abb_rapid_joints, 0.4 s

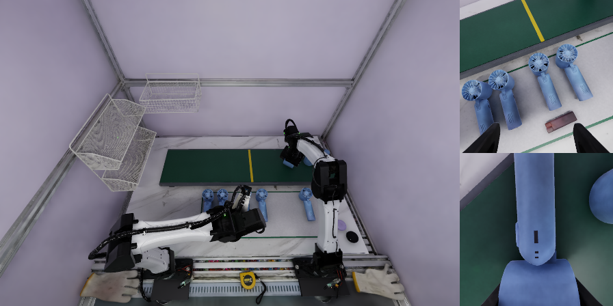R joints 5 131 112 -59 11 43, 495 -280 65, 22 -16 -96, -61 -79 -1, 56. L joints -76 81 67 -51 -38 -45, 175 16 191, 67 -19 -72, -36 -93 -9, 68. Camera -118 64 894, 63 -1 -78, -1 -100 1
T_ROB_R: MoveAbsJ [5.1,130.6,111.8,-58.7,10.7,43.1], vmax, fine, tool0;
T_ROB_R: g_MoveTo 55.6;
T_ROB_L: MoveAbsJ [-76.3,81.2,66.7,-51.2,-37.9,-45.2], vmax, fine, tool0;
T_ROB_L: g_MoveTo 68.0;

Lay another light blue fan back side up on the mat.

T_ROB_R: MoveAbsJ [5.4,128.7,117.4,-65.3,10.6,42.1], vmax, fine, tool0;
T_ROB_R: g_MoveTo 41.4;
T_ROB_L: g_MoveTo 68.6;
